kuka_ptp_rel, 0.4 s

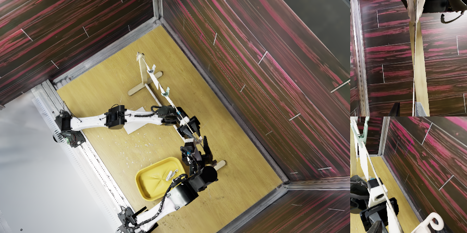R joints 0 109 141 -58 -48 -41, 444 -172 464, 59 75 -30, 80 -49 33, 54. L joints -32 162 145 63 49 -31, 473 -156 316, -3 -89 46, -99 -2 -12, 15. Camera 261 -276 1675, 13 19 -97, 82 -58 0

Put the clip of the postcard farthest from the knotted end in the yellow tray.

R: PTP_REL {A1 -0.07, A2 -0.28, A3 -0.48, A4 0.21, A5 -0.12, A6 0.28}
R: GRIP(54.8)
L: PTP_REL {A1 0.05, A2 -0.65, A3 -1.22, A4 0.27, A5 0.05, A6 0.28}
L: GRIP(14.2)
